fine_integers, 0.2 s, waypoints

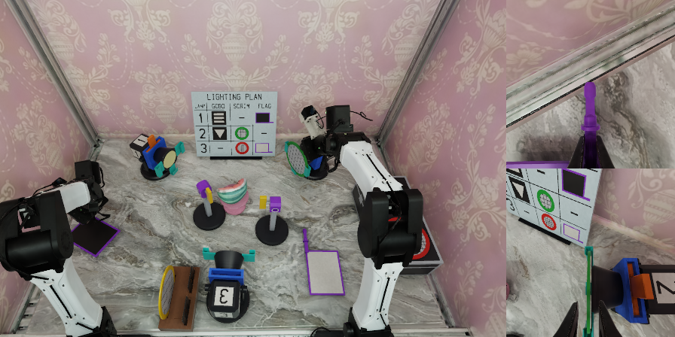R 530 -218 187, 63 33 -70, 46 -89 -1, 19. L 383 485 36, 23 52 -82, 88 -47 -5, 10. Camera -127 -39 879, 63 -1 -77, -1 -100 1
53000,-21820,18744,-26594,-6436,-11057,1894,38326,48451,3579,-23313,-13828,-6886,968

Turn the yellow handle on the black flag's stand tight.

53004,-21833,18744,-26593,-6437,-11082,1858,38915,48094,6705,-23101,-13999,-7621,0
